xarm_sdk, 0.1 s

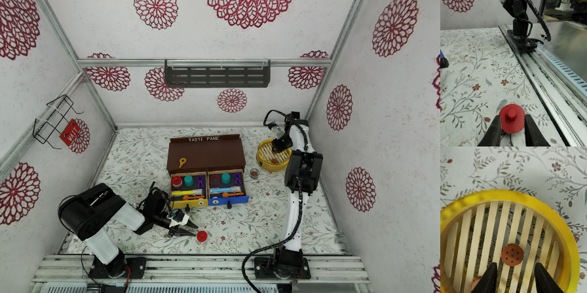R 528 -369 76, 30 15 -94, 49 -87 2, 39. L 123 29 57, -26 -92 -28, -96 27 1, 25. Camera -139 -87 894, 64 1 -77, 0 -100 -1
right.set_servo_cartesian([528.4, -369.5, 76.0, 179.1, -19.8, 29.7])
right.set_gripper_position(354)
left.set_servo_cartesian([123.4, 29.5, 56.5, 178.4, -73.6, -104.0])
left.set_gripper_position(233)

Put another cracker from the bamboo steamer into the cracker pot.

right.set_servo_cartesian([529.6, -363.8, 60.5, 179.1, -19.7, 30.3])
right.set_gripper_position(355)
left.set_servo_cartesian([123.3, 29.5, 56.5, 178.4, -73.6, -104.0])
left.set_gripper_position(237)
